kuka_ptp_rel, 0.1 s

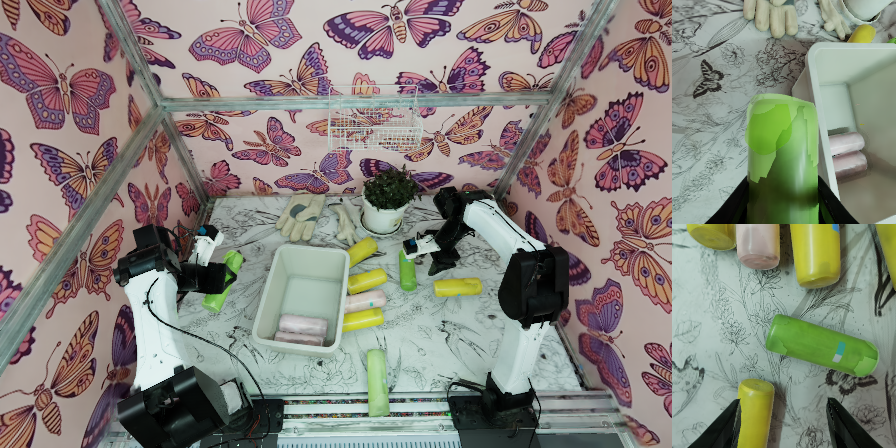R joints 10 115 99 -77 -16 -92, 359 -196 116, -9 28 -95, 98 21 -3, 59. L joints 27 73 74 -74 31 35, 263 341 221, 45 -36 -81, -29 -92 25, 41. Camera -118 72 883, 63 0 -77, -1 -100 -1

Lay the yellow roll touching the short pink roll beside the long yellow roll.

R: PTP_REL {A1 2.73, A2 2.93, A3 4.19, A4 -0.70, A5 -0.84, A6 1.30}
R: GRIP(63.8)
L: GRIP(20.2)
